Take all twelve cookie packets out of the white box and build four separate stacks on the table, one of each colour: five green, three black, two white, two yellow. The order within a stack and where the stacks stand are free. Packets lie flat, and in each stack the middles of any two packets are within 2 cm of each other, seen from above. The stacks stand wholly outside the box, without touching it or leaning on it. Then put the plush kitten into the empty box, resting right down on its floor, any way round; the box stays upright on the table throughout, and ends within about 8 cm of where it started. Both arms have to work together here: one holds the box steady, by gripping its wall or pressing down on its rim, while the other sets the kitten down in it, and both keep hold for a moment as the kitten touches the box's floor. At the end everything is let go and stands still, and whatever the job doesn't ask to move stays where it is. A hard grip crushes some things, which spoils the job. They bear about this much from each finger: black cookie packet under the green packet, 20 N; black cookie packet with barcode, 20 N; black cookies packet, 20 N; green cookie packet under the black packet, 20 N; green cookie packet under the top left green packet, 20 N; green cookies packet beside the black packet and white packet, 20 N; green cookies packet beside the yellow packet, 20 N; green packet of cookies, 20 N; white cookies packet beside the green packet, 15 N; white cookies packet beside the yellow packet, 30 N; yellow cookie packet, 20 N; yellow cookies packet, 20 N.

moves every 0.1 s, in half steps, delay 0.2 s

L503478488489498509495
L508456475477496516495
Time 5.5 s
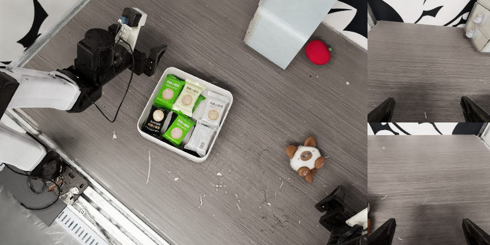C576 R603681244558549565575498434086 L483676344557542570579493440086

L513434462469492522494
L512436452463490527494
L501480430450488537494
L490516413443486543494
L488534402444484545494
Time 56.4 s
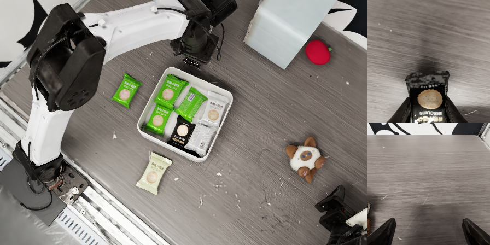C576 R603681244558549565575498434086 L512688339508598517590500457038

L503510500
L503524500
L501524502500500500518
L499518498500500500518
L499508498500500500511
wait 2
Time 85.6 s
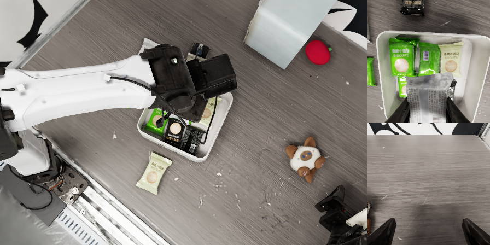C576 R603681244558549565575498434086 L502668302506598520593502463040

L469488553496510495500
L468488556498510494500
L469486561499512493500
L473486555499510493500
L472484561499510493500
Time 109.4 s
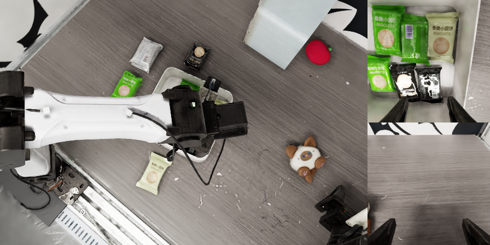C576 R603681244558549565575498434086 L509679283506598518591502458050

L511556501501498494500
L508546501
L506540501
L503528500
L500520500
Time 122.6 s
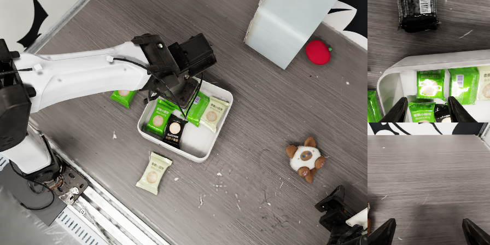C576 R603681244558549565575498434086 L499681310510598517587500450052

L503500500
L503500500
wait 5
L504518505500496500500
L505534506501494502500
L504550505501494502500
L498564504500494503500
L493564501498494504500
L497554503500494503500
L500538503
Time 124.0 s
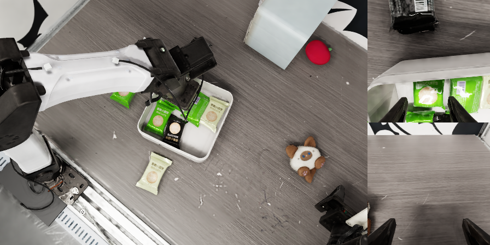C576 R603681244558549565575498434086 L500687310510598517587500450052

L500528503
L496520501
L493516501498496504500
L492518499499496506495
L492518499499496506495
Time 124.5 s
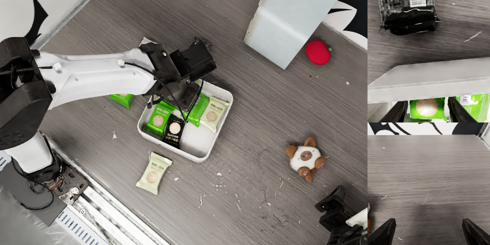C576 R603681244558549565575498434086 L501689311512598518587499450052

L492518499498496507494
L492518499498496507494
L492518499499496506494
L493514501498496504494
L494510499500496503495
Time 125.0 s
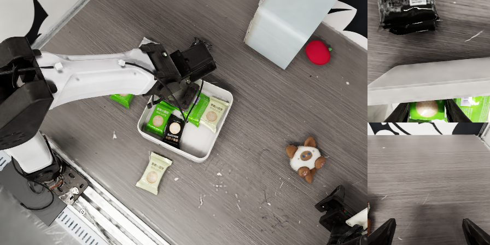C576 R603681244558549565575498434086 L501690311511598518587499451042

L494508499
L494506499
L494506499
L494504499
L493468498
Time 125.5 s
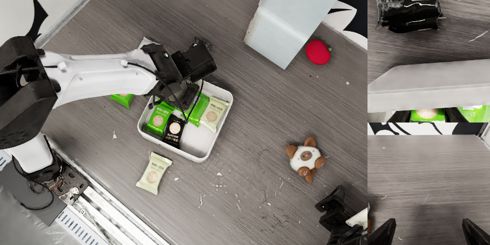C576 R603681244558549565575498434086 L501690311511598518588499452038

L493434495
L492398493
L498368494
L476364499503500495500
L446376500
L415414499500498500500
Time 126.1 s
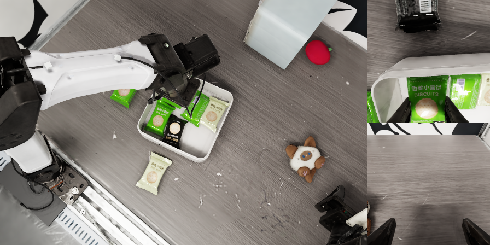C576 R603681244558549565575498434086 L501677311509598518588500452038

L403442506500498500500
L415466506
L417480502498502501500
L423482506500502497500
L431484504
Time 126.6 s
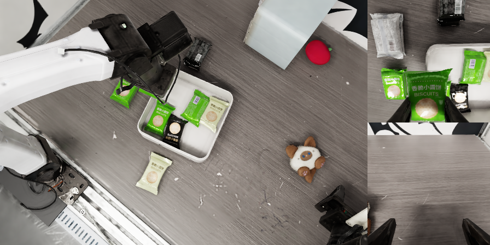C576 R603681244558549565575498434086 L485668312507598518590502457038

L433492505499504493500
L443502505501506492500
L448510506501506492500
L475500504502508490500
L499502506506508488500
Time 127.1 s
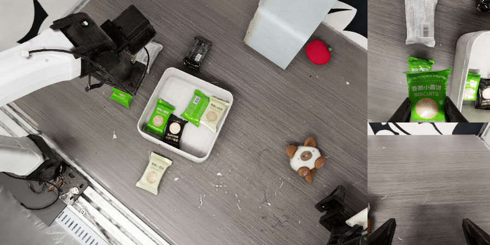C576 R603681244558549565575498434086 L467672313502599516592504461038

L511506507506508488500
L508512504504506489500
L509508505504506489500
L512504508506506488500
L512504508504506489500
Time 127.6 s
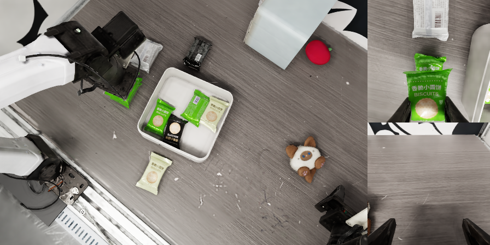C576 R603681244558549565575498434086 L466676313503599516591504459038

L511504507504504489500
L511504507504504489500
L509506505502504490500
L511500507502504490500
L511494507502504490500
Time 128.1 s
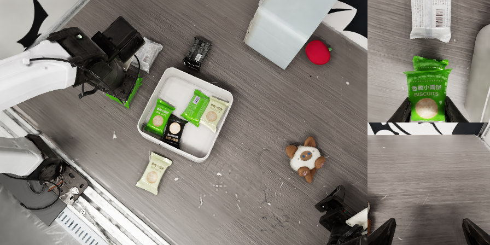C576 R603681244558549565575498434086 L465680313504598517591503459038

L511492504501504492500
L510492502501504492500
L510492502501504492500
L510492502501504492500
L507492502501504494500
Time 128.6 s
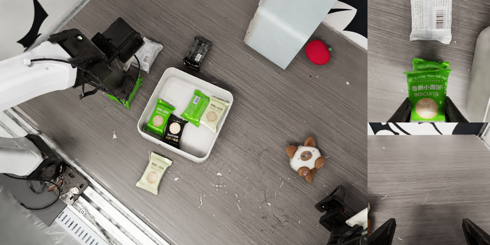C576 R603681244558549565575498434086 L466680313505598518591503459038

L506492501501504494500
L503492500
L504492502
L501494502
hold
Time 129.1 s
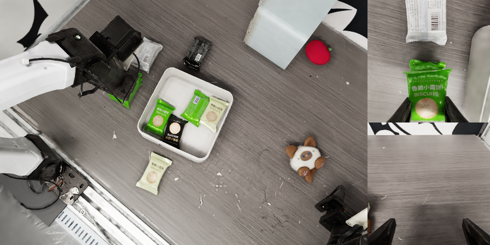C576 R603681244558549565575498434086 L467679314509598518590500457038

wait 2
L497512497
L495526494
L495524494500498500517
L499514498500498500517
L505502503502498499510
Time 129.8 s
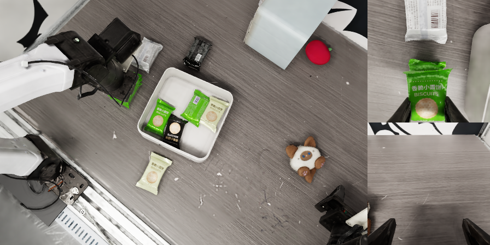C576 R603681244558549565575498434086 L466682312508598517590500457045

L505500503
hold
hold
L503466500
L503430500
L523406487500498500495
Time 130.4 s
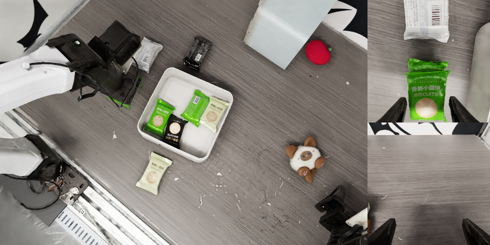C576 R603681244558549565575498434086 L466682313509598518590500457055

L538402467500498500495
L546440442498496504494
L544476434495492509494
L536496443495488509494
L541504452498484510494
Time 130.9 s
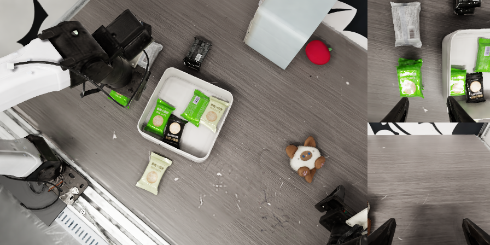C576 R603681244558549565575498434086 L477667307513597519589497454046

L549504456501484507494
L551502459502486506494
L553508460503484503494
L554512459503484503494
L550516463503486503494
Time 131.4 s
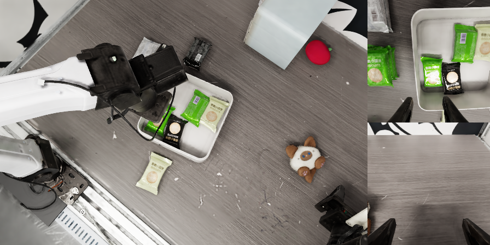C576 R603681244558549565575498434086 L488668296510598517590498456036

L546536471504488502494
L537550483504488502494
L531558488504490502494
L518560493505492503494
L504556499505494503494
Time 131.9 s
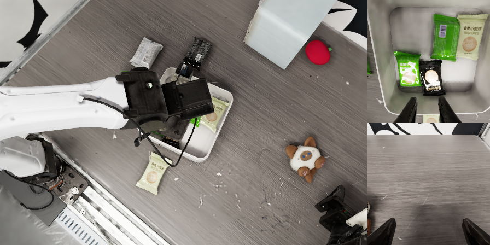C576 R603681244558549565575498434086 L498676288509598516592498460024

L501548504504494502494
L499540506504496502494
L499534506505496503494
L497532505505498503494
L494530505504498505500
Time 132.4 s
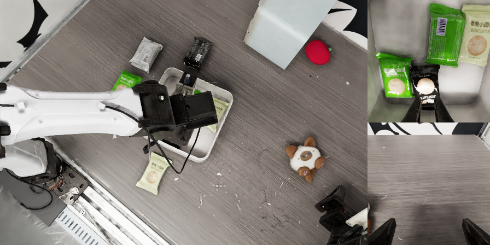C576 R603681244558549565575498434086 L499682288510598517592498461014

L493530503504498505500
L494530505504498505500
L493528503503498507500
L493522503503498507500
L490516503503498507500
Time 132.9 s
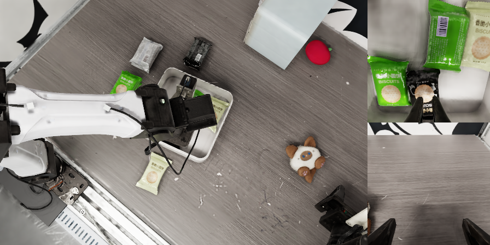C576 R603681244558549565575498434086 L499686288510598517592497461011

L490512503504498505500
L490512503503498507500
L490512503503498507500
L490510503502500506500
L491506502
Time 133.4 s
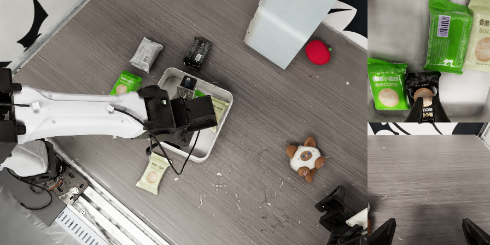C576 R603681244558549565575498434086 L499687288509598518593498462011

L493504501
L494502499
L494502499
L494502499
L496502498
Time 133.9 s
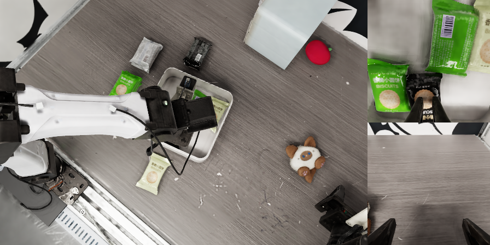C576 R603681244558549565575498434086 L498688288508598519593500462011

L496502498
L496502498
hold
L506502495
L515504490
L524502486
L533500484
L539498482
L542500479496498495500
L533500484495496494500
L527500486495496494500
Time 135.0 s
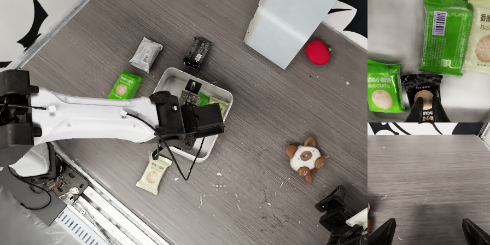C576 R603681244558549565575498434086 L501688287505598521592504461010

L515474493495496494500
L509448495495498494500
L509448498495498494540
L510454502495500491540
L512462503497500490528
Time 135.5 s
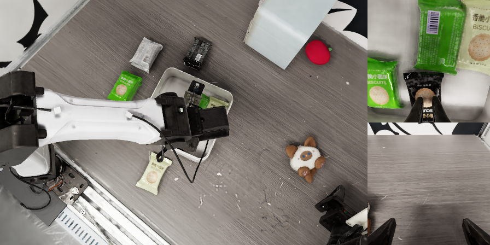C576 R603681244558549565575498434086 L501686286503598520592505462029

L516470500497500490508
L518472501496500488500
L520472502497500487500
L522472502497500487500
L522472502497500487500
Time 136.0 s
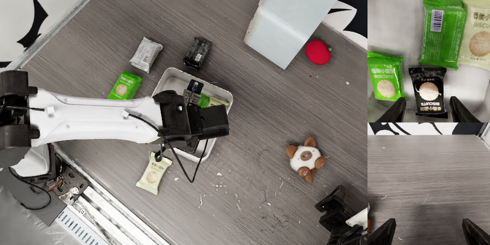C576 R603681244558549565575498434086 L500685286502598520592506462057

L520474502498500488500
L514482502498500491500
L506492501
hold
hold
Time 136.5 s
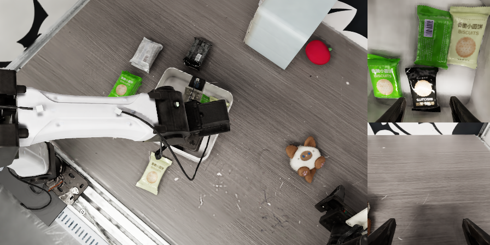C576 R603681244558549565575498434086 L503681286507598519592500462057

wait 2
L495518504500490500500
L489534506500480500500
L489550506501480502500
L487564503500484503500
L491562502501490504500
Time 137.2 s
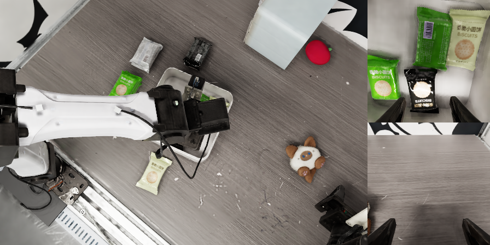C576 R603681244558549565575498434086 L503683287508598519594499466057

L491560502501492504500
L493544503501494504500
L493532503501494504500
L491522502501494504500
L488520502501494504500
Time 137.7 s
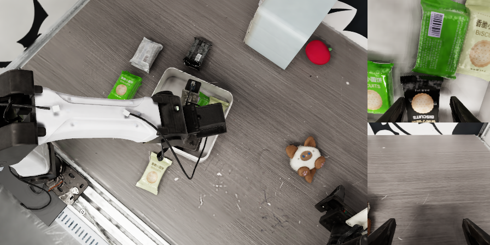C576 R603681244558549565575498434086 L503689287508598519595498468057

L487520500501496507495
L486520501501496507495
L486520501501496507494
L486520501501496507494
L486520501501496507494
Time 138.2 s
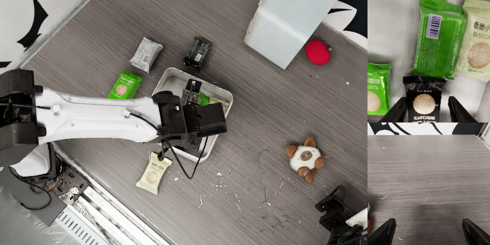C576 R603681244558549565575498434086 L503689287509598519595498468051

L486520501501496507494
L488516502501496504494
L494508502503498503494
L497504503501498502494
L498504501501500502495
